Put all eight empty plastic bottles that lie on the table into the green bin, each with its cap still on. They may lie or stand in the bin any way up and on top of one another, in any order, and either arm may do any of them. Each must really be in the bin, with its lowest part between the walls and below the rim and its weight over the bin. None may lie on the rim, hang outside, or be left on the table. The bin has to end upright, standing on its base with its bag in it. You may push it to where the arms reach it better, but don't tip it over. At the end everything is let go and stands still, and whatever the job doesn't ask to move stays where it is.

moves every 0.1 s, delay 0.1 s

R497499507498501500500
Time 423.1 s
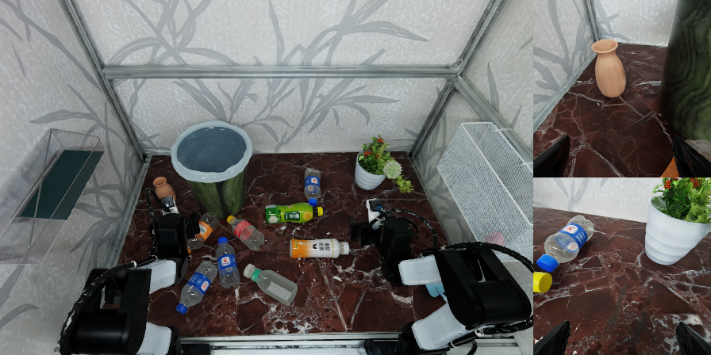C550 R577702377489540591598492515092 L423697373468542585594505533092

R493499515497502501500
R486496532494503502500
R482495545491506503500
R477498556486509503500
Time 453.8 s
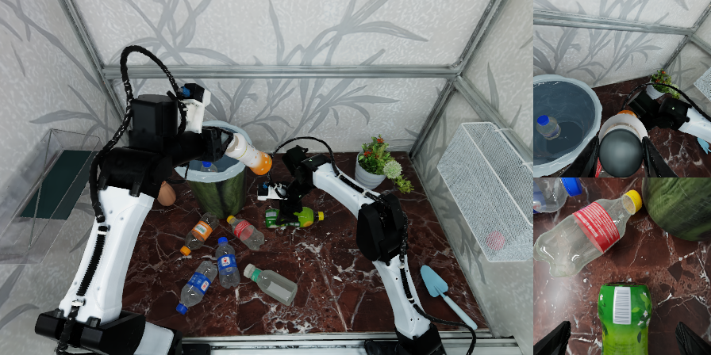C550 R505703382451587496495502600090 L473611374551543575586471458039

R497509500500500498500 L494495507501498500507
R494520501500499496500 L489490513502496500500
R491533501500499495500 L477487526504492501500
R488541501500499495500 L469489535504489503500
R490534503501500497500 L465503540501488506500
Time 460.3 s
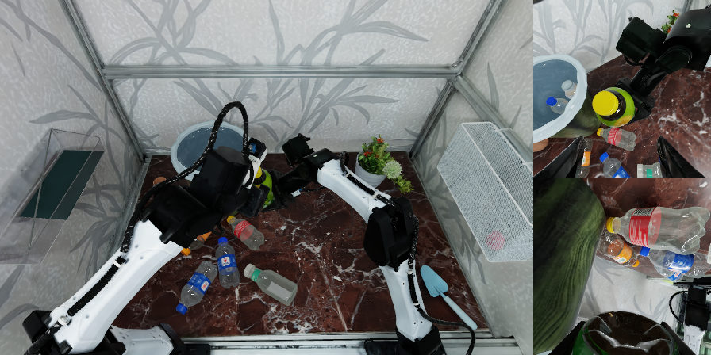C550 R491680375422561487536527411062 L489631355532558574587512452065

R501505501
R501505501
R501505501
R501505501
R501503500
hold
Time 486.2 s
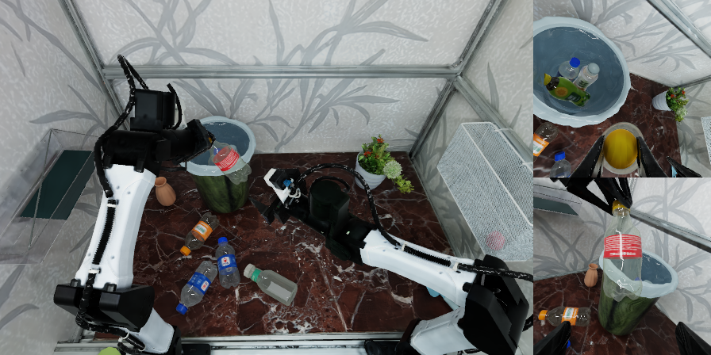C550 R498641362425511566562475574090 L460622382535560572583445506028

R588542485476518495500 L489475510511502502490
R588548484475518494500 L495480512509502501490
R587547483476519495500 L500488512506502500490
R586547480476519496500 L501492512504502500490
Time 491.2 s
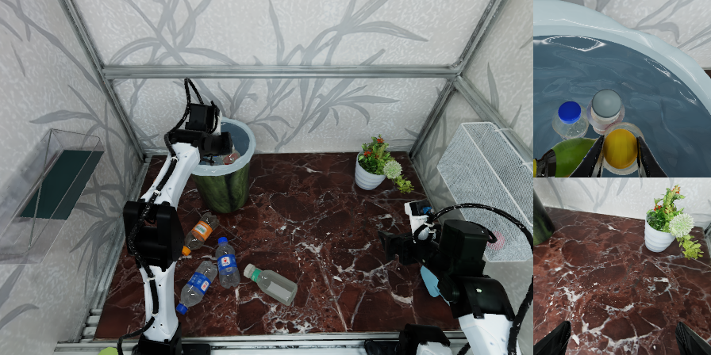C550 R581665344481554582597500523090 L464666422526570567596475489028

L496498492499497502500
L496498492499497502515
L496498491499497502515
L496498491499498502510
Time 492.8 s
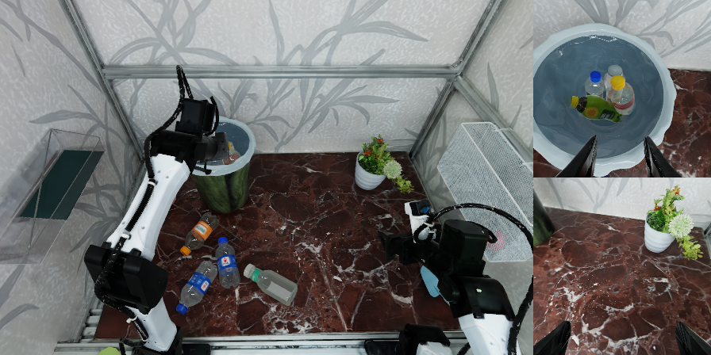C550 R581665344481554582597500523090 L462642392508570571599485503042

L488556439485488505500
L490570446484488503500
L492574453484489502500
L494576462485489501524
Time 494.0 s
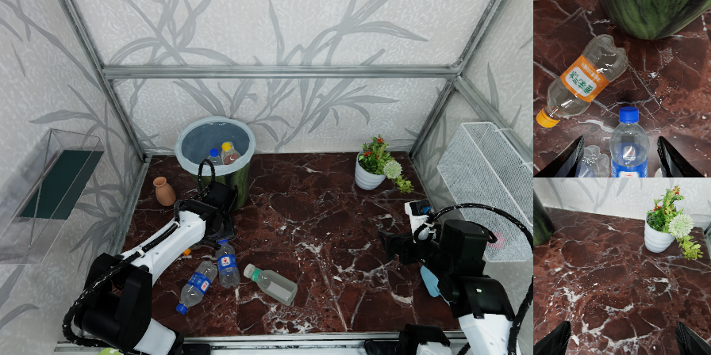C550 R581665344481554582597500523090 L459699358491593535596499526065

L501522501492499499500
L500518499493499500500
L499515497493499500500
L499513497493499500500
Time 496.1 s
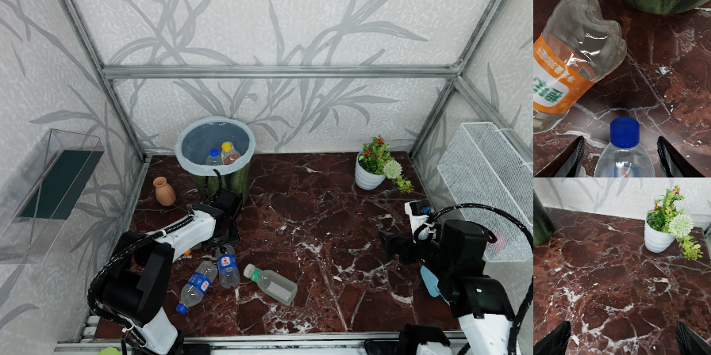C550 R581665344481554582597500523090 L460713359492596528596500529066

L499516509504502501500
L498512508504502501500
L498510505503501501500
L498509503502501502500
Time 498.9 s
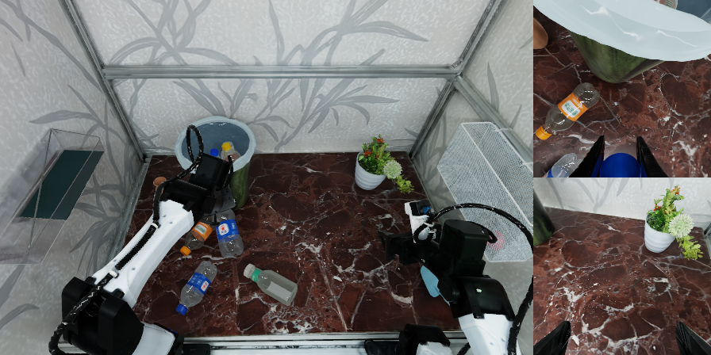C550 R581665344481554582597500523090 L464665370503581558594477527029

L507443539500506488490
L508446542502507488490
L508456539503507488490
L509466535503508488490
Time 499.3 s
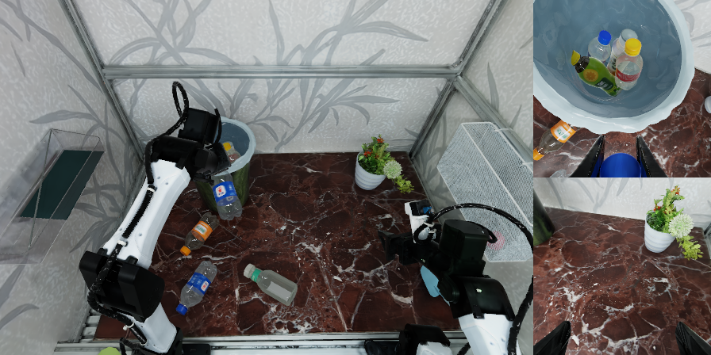C550 R581665344481554582597500523090 L462647387509579561591469526029

L510477523502508490490
L511481516503507491490
L511484507503506493490
L511483504503505493490
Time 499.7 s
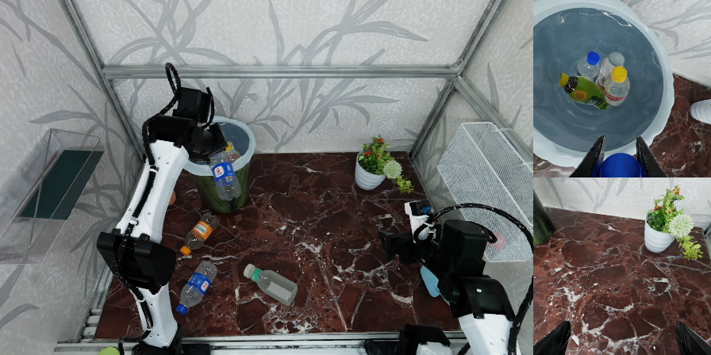C550 R581665344481554582597500523090 L462643396516577562590464523029

L510483503504505494490
L508485502503504495490
L508487500503504495490
L508487500503503495490
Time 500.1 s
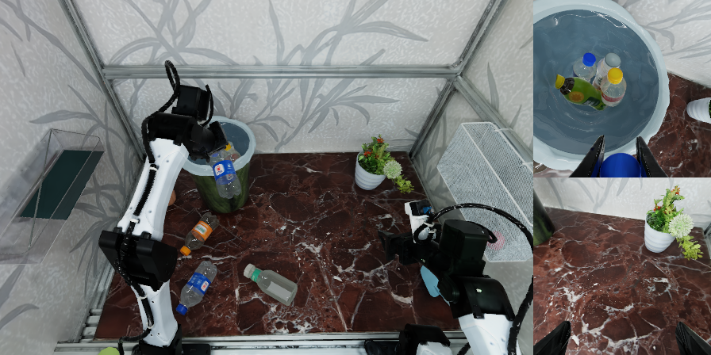C550 R581665344481554582597500523090 L463642397517577562590462522028

L508487500503503495490
L508486500503503495490
L507487500503503496490
L505491500503502497490
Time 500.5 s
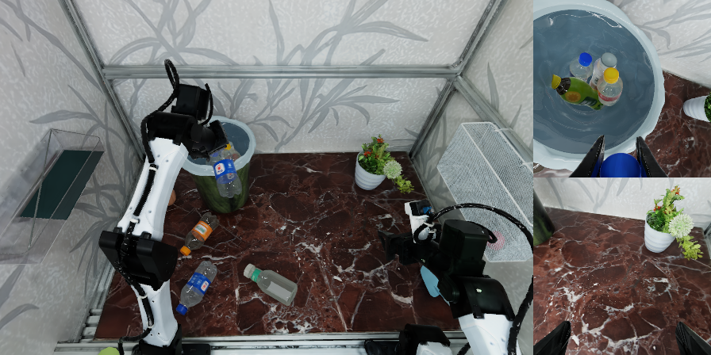C550 R581665344481554582597500523090 L464641397520576562590460520028

L502497500
hold
hold
hold
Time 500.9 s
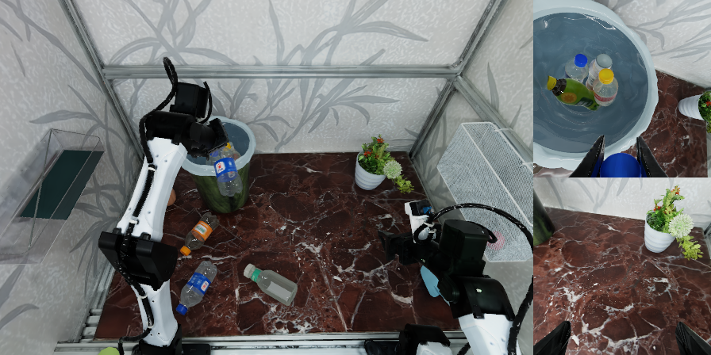C550 R581665344481554582597500523090 L464640397522575562589458518028

hold
L500497500
L500496500
L500495499
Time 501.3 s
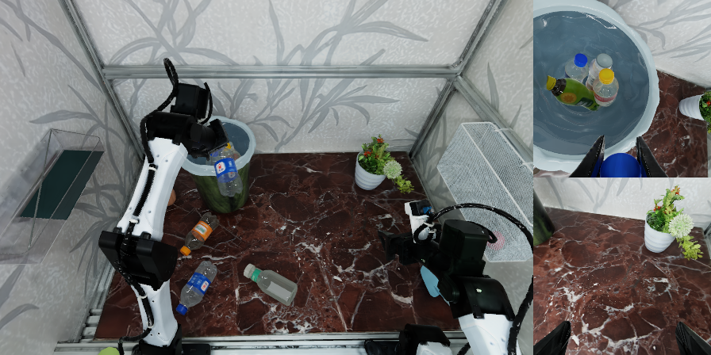C550 R581665344481554582597500523090 L465640398522575562589458518028

L500495498
L500495498
L500495498
L500495498
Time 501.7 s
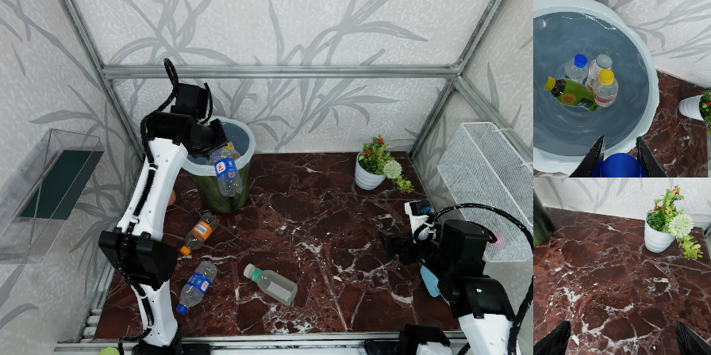C550 R581665344481554582597500523090 L465640398522575563589458518028

L500496498
L500498499
hold
hold
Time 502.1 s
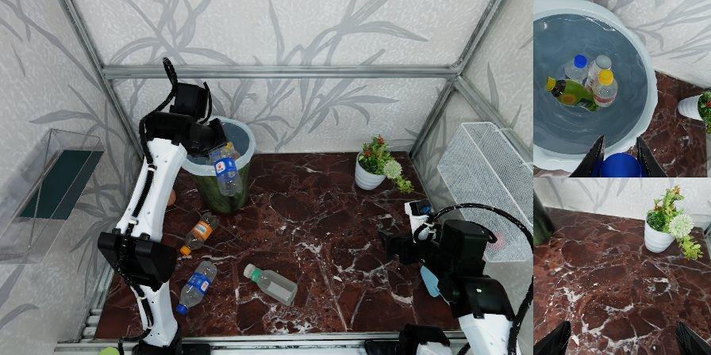C550 R581665344481554582597500523090 L464639398522574563589458518028

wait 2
L495494505503498502507
L490488510506496504500
L479475520513492508500
L469464531519488513500
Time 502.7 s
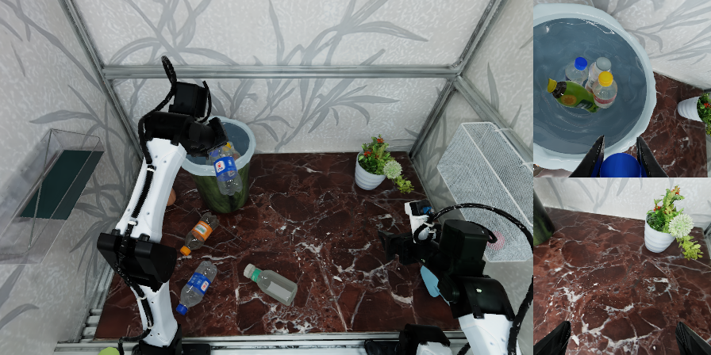C550 R581665344481554582597500523090 L464637398521573565589458518029

L457458543525483519500
L449458553528479523500
L449476559524477526500
L451492562520476527500
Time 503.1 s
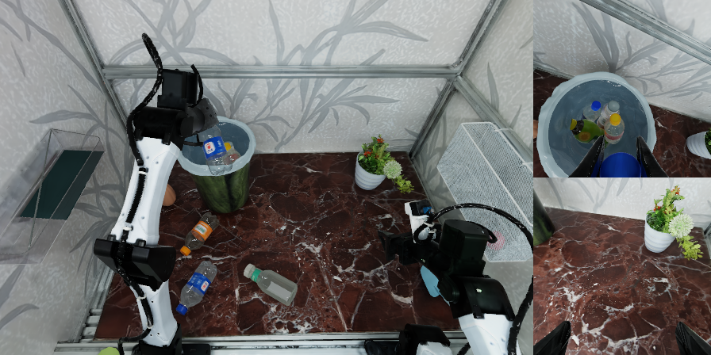C550 R581665344481554582597500523090 L455622405505557582592465519029

L458512560513476527500
L462523556508476526500
L471541546501479519500
L478554536496481513500
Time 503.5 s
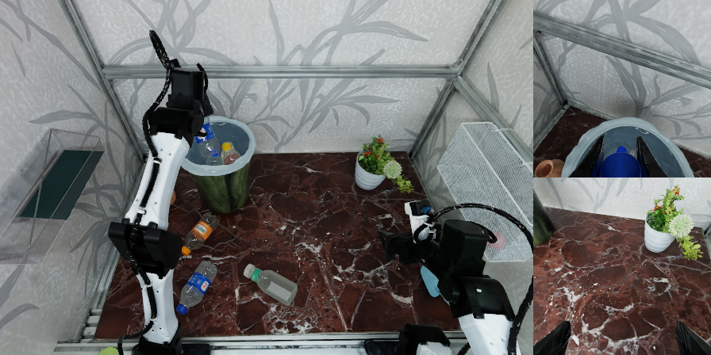C550 R581665344481554582597500523090 L442623422473540587592485535029

L490567521490486503500
L499578511487489495500
L506586506485492488500
L510592503484494484500
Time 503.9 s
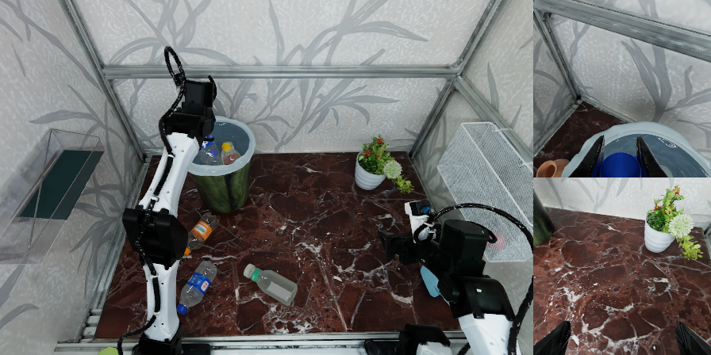C550 R581665344481554582597500523090 L439638427462545581588491547029

L510589502485496481500
L509585502486497480500
L507573503489497484500
L504564504493497488500
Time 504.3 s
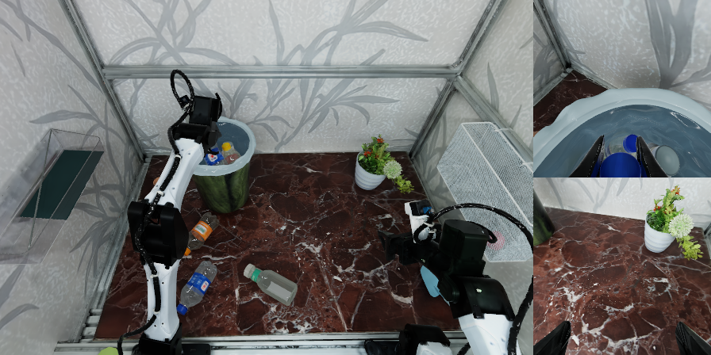C550 R581665344481554582597500523090 L442658426469560573584482550029

L501554505495497493500
L501547505497498496500
L500531506
L499526506
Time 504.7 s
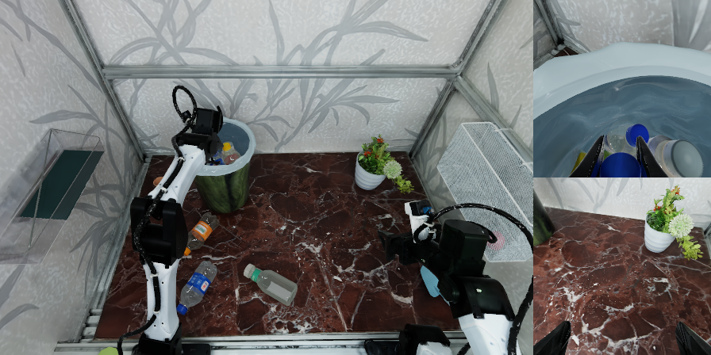C550 R581665344481554582597500523090 L443671426473566570582478552029

L499520505
L498518504
L498516503
L498515502
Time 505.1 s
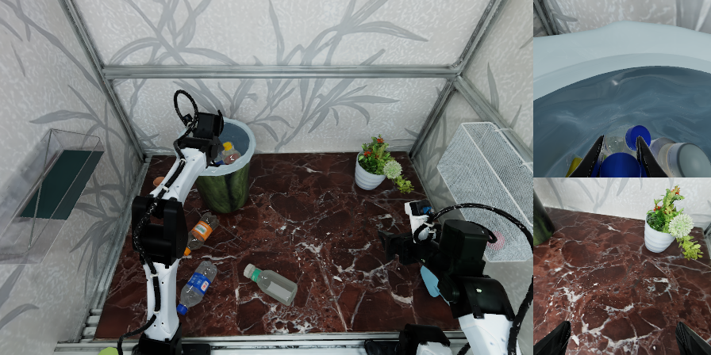C550 R581665344481554582597500523090 L443674427473566571582477552029

L498514502498498500516
L497515501498498500516
L498514501498499500510
L498515501
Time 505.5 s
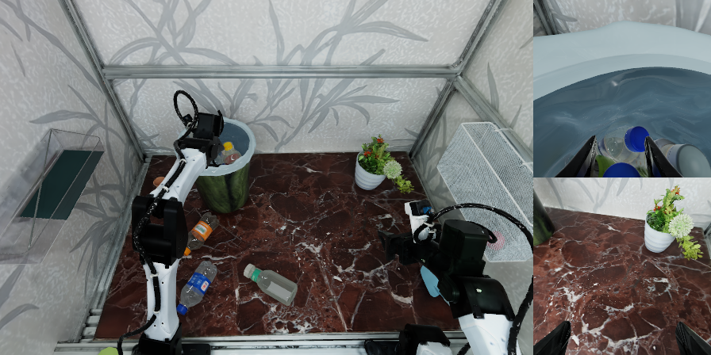C550 R581665344481554582597500523090 L443674427474565571582476552043

L497505500497499501500
L498495501
L499484501
L499474499
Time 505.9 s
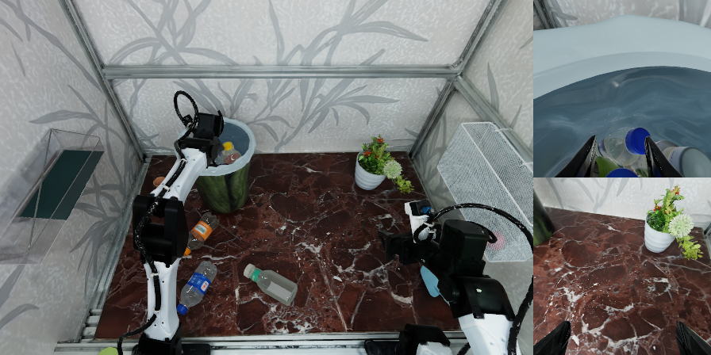C550 R581665344481554582597500523090 L443674428473566571582476553043

L504468498501504501500
L510469496502507501500
L516464490504514501500
L522448485508519501500
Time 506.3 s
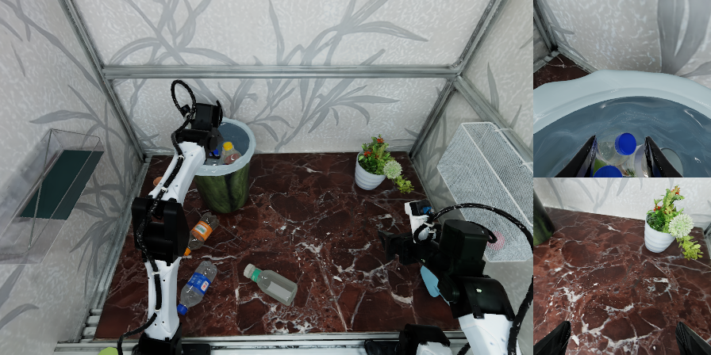C550 R581665344481554582597500523090 L444666429475563573583474550043

L516436472511524500500
L511427464515526500500
L499433449515530499500
L489443440515532500500
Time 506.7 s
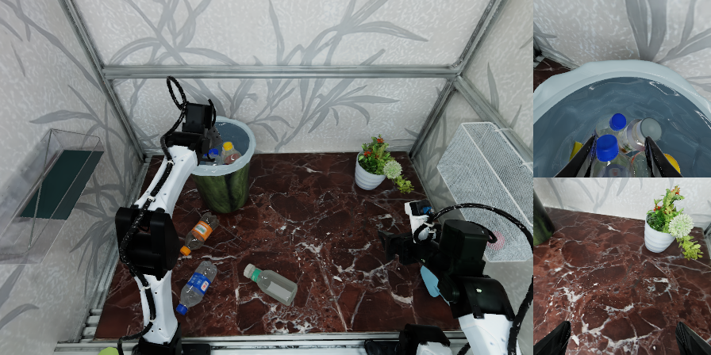C550 R581665344481554582597500523090 L447656420491561579591472532043

L483462434513535500500
L484475432512538500500
L492495439509539501500
L498511444507540502500
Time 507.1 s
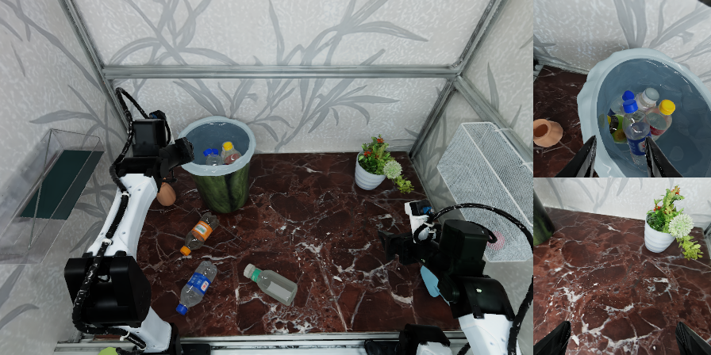C550 R581665344481554582597500523090 L435649398513555582595468507043

L507532452504539503500
L511548455501538504500
L515558460499534506540
L516561463499530508540
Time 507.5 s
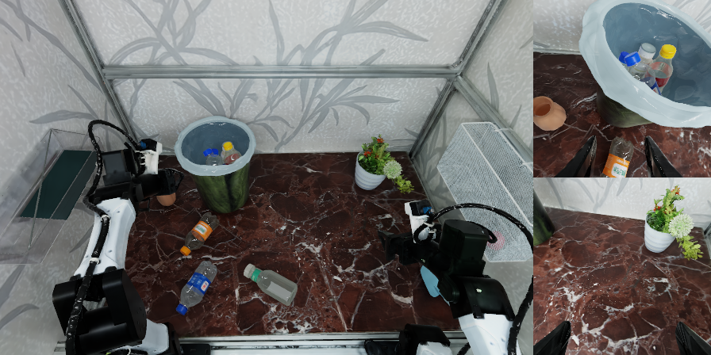C550 R581665344481554582597500523090 L431664383535558573593469480052

L517565466497527509529
L515569469496524510508
L512564476496521509500
L510558480496518508500
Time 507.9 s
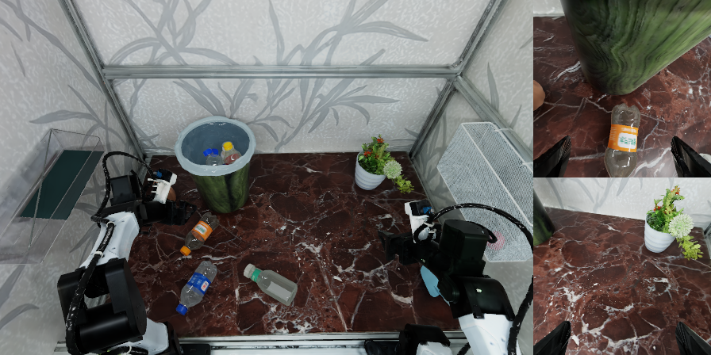C550 R581665344481554582597500523090 L434683373545566561589473464090

L507540487499514507500
L505527491500511506500
L504516494501508505500
L504512495500506503500
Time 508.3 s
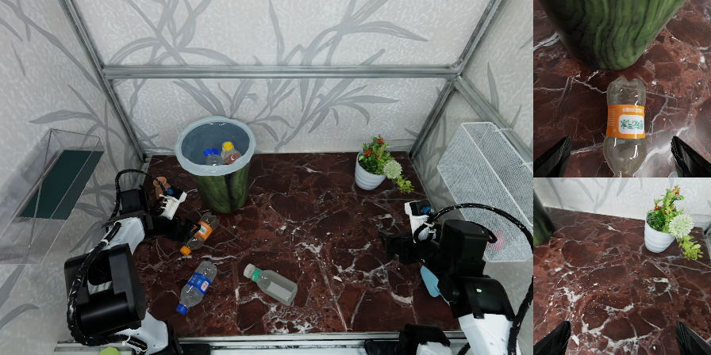C550 R581665344481554582597500523090 L435699368547572551586476454090

L504509495500505501500
L505507496499504500500
L505505496499503500500
L505504496498503500500
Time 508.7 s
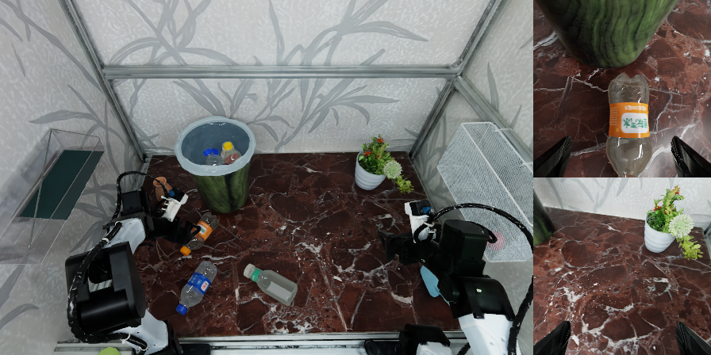C550 R581665344481554582597500523090 L435701368546572551585480451090

L505504495498503499500
L505504495498503499500
L505503495498502499500
L505502495498502499500
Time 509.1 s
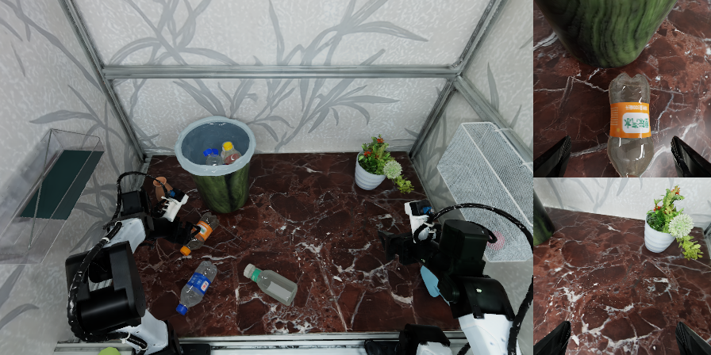C550 R581665344481554582597500523090 L435702368546573551585481450090

L504502496
L503501497
L502501498
hold
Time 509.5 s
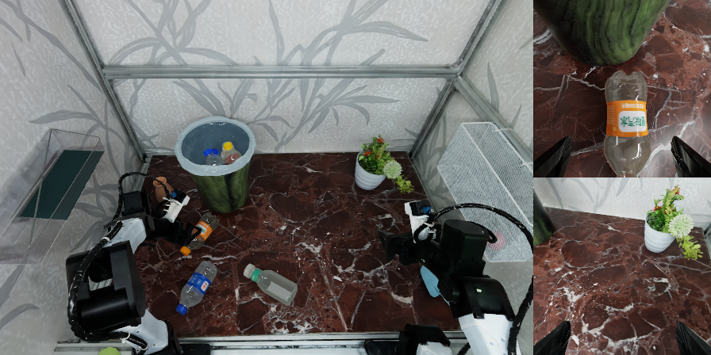C550 R581665344481554582597500523090 L436702367547573549584480449090

hold
hold
L505505502501500497500
L509510503502500495500
L515519508504500492500
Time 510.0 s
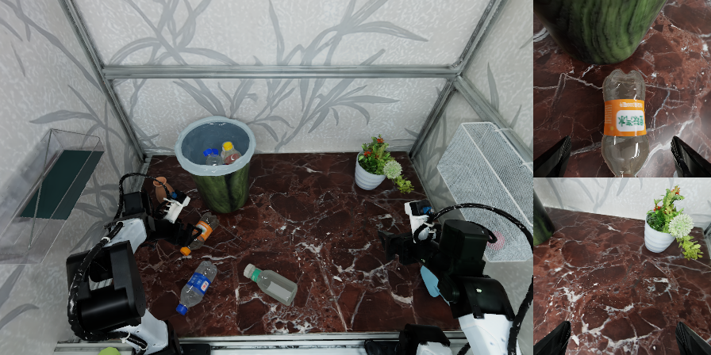C550 R581665344481554582597500523090 L436703366548573548584479449090

L518523514507499491500
L515521519508498493500
L511516522508498496500
L505507524509498499500
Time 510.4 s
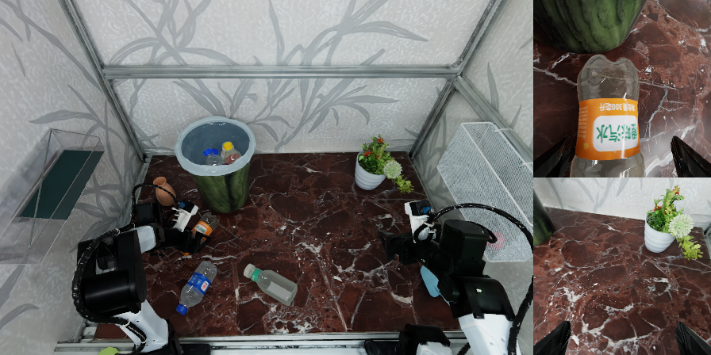C550 R581665344481554582597500523090 L442713365554570546581471449090

L503503523508498500500
L501501517507498500500
L500501514505498500500
L499500511504498500500
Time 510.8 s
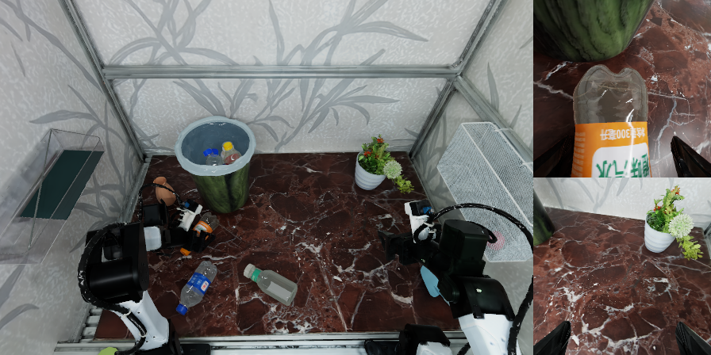C550 R581665344481554582597500523090 L445717369555568549581472448090

L499500510504498500500
L498498509504498501486
L498497508503498501486
L498497507503498501491
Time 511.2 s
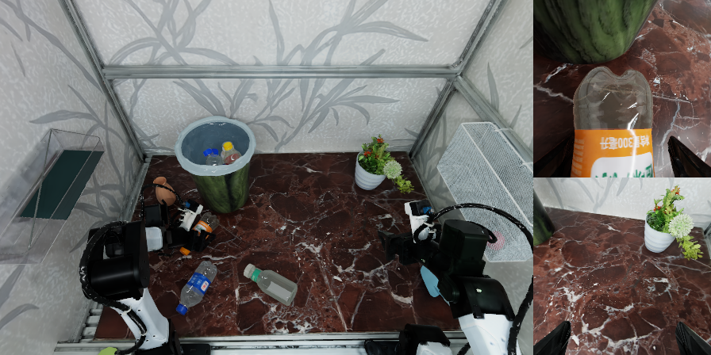C550 R581665344481554582597500523090 L445718370555567550581472448081

L497497507503498501500
L497497507503498501476
L497498506502499501477
L497499504501499501487
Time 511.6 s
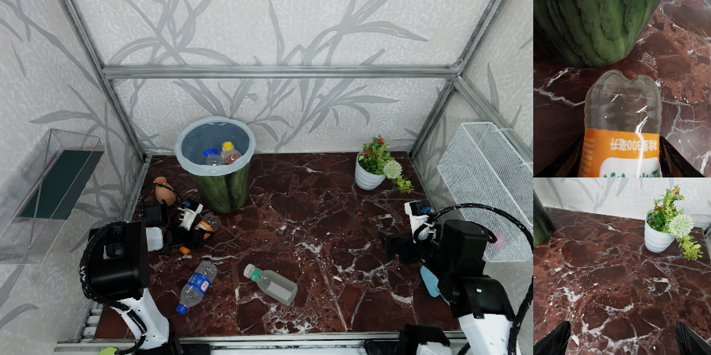C550 R581665344481554582597500523090 L445717371555566551581473448061

L497500503
L498499503501499501460
L498499502501499501460
L497490500500500501460
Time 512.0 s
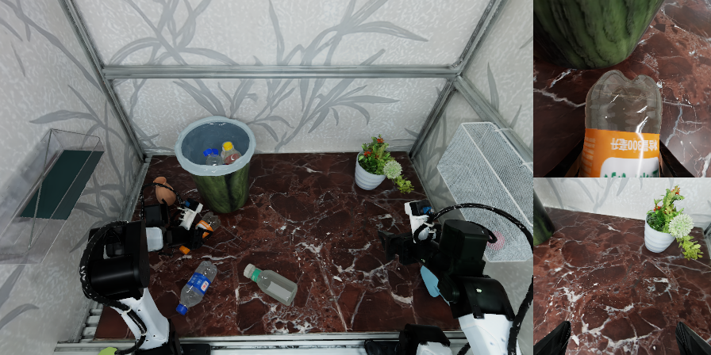C550 R581665344481554582597500523090 L445718372555566552581473448055

L496481498500500500460
L491462496500500502460
L487442496502501505490
L479425496504501508490
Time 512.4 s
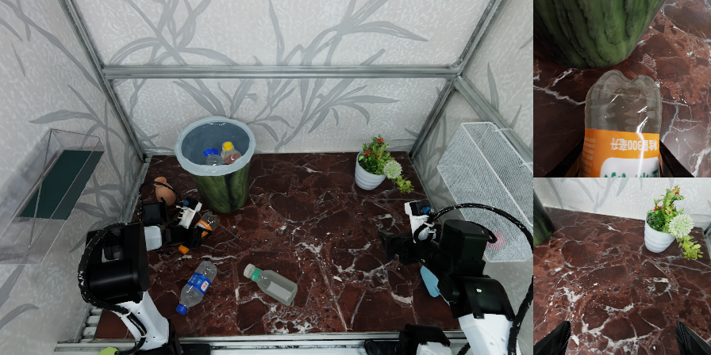C550 R581665344481554582597500523090 L445716371554567551582472449055

L474420493503501509490
L472425488500501510490
L472430485497500510490
L474432486496500511490
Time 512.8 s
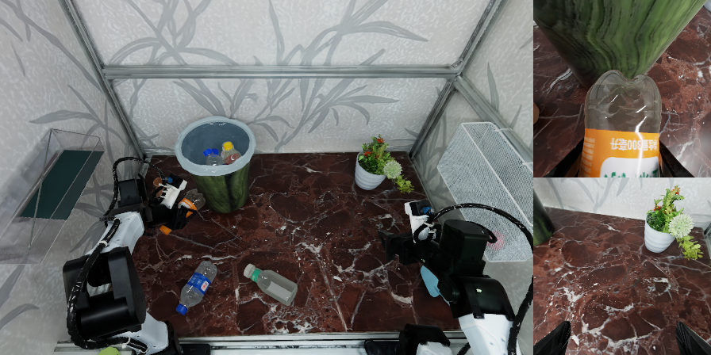C550 R581665344481554582597500523090 L435687375546566559585487449055

L475431488497499512490
L477430493499499514490
L479431497500498516490
L488442506500498517490
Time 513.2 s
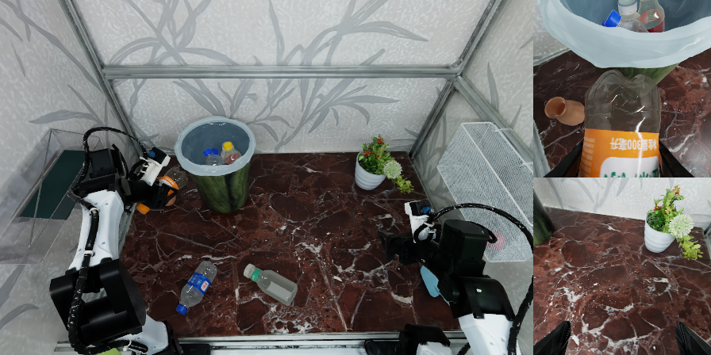C550 R581665344481554582597500523090 L426662377535569563587501450055

L494456514499498517490
L507472526498498518490
L516478536500497520490
L525485546503495523490
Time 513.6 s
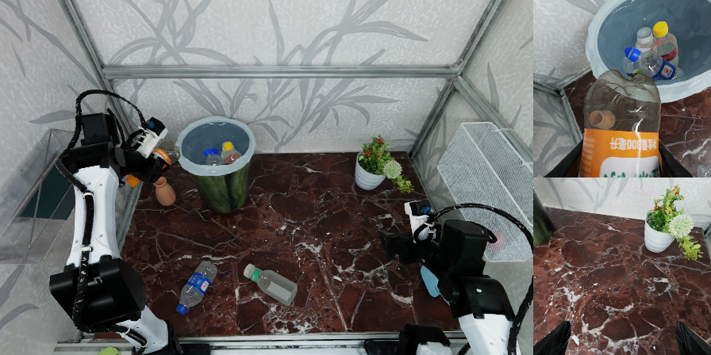C550 R581665344481554582597500523090 L425645386522571567585519451054

L528488553506493525490
L528494556508491526490
L525496559511490526490
L517498551512489522490
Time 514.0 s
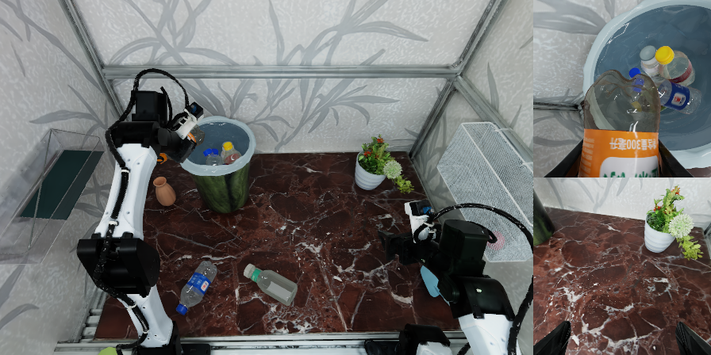C550 R581665344481554582597500523090 L440644403507572569577540450054

L511495544512490519490
L503490532511491514490
L499484525511492511490
L496483516510494508490
